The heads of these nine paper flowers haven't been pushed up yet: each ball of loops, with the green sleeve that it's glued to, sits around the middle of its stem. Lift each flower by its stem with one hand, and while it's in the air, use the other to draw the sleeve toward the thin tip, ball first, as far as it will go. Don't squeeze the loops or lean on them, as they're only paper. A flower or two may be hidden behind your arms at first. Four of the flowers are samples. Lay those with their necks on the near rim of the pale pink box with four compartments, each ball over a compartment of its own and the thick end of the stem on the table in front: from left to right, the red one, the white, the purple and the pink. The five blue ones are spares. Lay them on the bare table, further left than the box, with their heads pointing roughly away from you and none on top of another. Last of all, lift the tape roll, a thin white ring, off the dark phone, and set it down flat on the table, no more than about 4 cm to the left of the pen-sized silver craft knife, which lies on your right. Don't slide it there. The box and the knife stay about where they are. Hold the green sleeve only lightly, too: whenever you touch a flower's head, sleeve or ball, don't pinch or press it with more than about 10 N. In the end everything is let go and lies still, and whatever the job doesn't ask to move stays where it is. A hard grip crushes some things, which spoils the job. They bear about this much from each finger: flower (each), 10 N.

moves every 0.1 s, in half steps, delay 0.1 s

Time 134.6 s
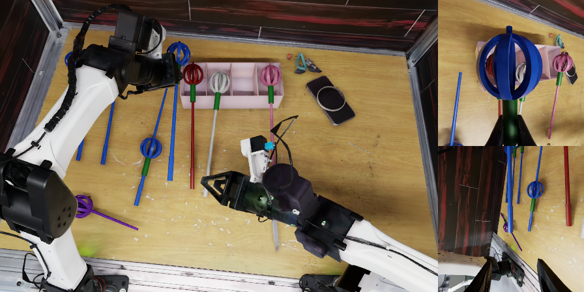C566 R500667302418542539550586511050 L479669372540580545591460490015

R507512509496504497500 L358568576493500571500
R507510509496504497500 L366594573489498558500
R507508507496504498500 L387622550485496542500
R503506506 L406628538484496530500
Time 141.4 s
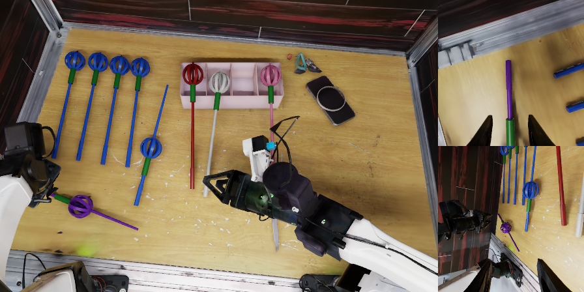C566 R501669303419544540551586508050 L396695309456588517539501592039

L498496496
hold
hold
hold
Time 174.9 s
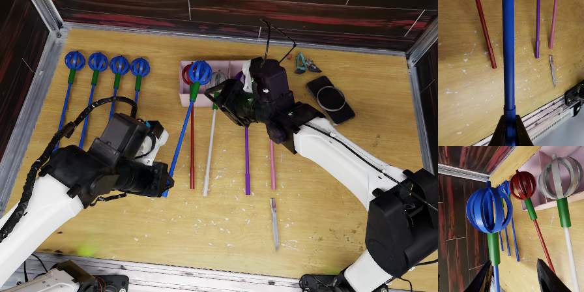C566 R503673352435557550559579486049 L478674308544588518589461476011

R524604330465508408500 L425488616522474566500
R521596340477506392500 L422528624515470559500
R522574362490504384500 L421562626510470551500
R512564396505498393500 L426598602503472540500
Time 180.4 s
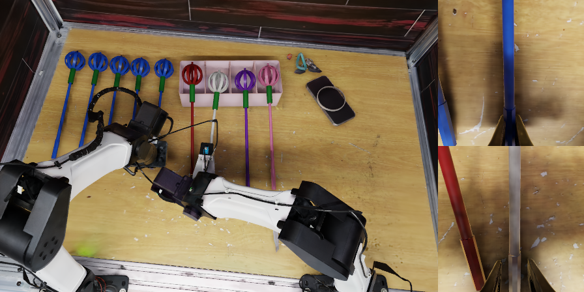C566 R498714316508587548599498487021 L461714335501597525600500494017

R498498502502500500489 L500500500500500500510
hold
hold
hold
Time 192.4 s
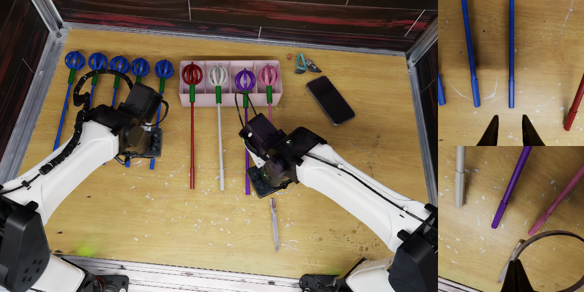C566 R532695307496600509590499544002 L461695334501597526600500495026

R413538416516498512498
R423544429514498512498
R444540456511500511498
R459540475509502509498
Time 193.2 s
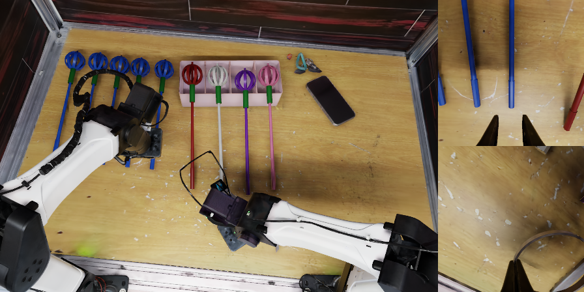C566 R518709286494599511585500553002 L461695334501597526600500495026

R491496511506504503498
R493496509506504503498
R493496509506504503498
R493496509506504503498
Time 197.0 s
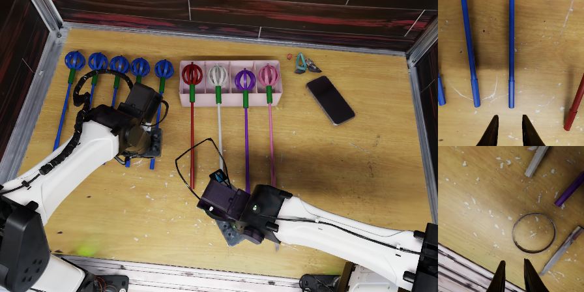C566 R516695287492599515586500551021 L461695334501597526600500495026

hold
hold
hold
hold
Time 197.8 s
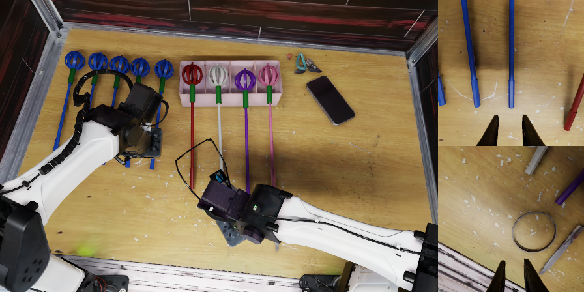C566 R516695287492599514586500551021 L461695334501597526600500495026

hold
hold
hold
hold
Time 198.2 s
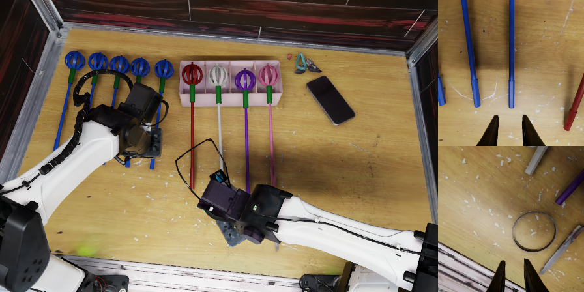C566 R516695287492599514586500551021 L461695334501597526600500495026

hold
hold
hold
hold
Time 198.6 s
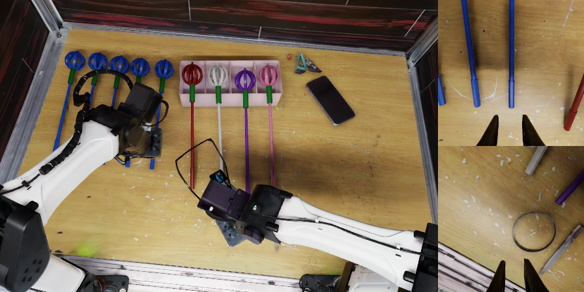C566 R516695287492599514586500551021 L461695334501597526600500495026

done
